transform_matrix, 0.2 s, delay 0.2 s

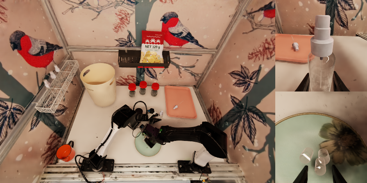R 158 -24 33, 22 21 -95, 72 -69 1, 39. L 336 -114 46, 6 -100 -3, -100 -6 0, 36. Camera -153 78 916, 66 -1 -75, 1 -100 3
right matrix: 0.660 0.719 0.218 0.158 0.687 -0.695 0.214 -0.024 0.306 0.008 -0.952 0.033; gripper: 0.039
left matrix: 0.000 -0.998 0.064 0.336 -0.028 -0.064 -0.998 -0.114 1.000 -0.002 -0.028 0.046; gripper: 0.036

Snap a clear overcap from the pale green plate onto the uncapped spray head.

right matrix: 0.660 0.719 0.218 0.158 0.687 -0.695 0.214 -0.024 0.305 0.008 -0.952 0.033; gripper: 0.006
left matrix: 0.002 -0.998 0.063 0.336 -0.028 -0.063 -0.998 -0.114 1.000 0.000 -0.028 0.046; gripper: 0.014
